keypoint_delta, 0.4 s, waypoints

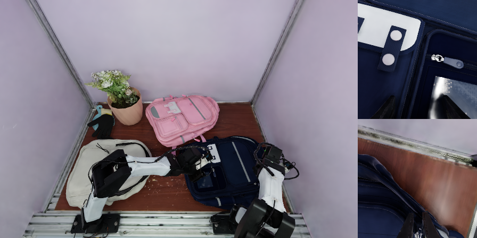R 397 797 292, 41 90 13, 27 2 -96, 9. L 99 829 354, 58 78 24, 38 0 -93, 57. Camera 876, -1 77 64, 100 1 0

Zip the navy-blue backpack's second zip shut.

R535502540480500520489499545 L493518495482513497486513489
